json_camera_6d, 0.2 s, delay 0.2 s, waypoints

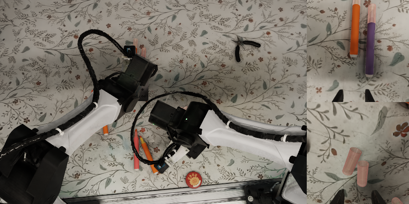R 94 117 807, 4 31 95, -72 -65 24, 32. L -64 -54 842, 0 -22 98, 100 2 0, 29. Camera 849, -1 -30 -96
{"right": {"position": [0.094, 0.117, 0.807], "rotation": [-0.695, 0.692, -0.197, -0.718, -0.654, 0.237], "gripper": 0.032}, "left": {"position": [-0.064, -0.054, 0.842], "rotation": [0.020, -0.976, -0.219, 1.000, 0.020, 0.003], "gripper": 0.029}}

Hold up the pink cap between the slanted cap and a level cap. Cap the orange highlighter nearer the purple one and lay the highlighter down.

{"right": {"position": [0.089, 0.114, 0.809], "rotation": [-0.699, 0.687, -0.198, -0.715, -0.665, 0.216], "gripper": 0.033}, "left": {"position": [-0.134, 0.048, 0.800], "rotation": [-0.140, -0.960, -0.241, 0.987, -0.156, 0.048], "gripper": 0.030}}
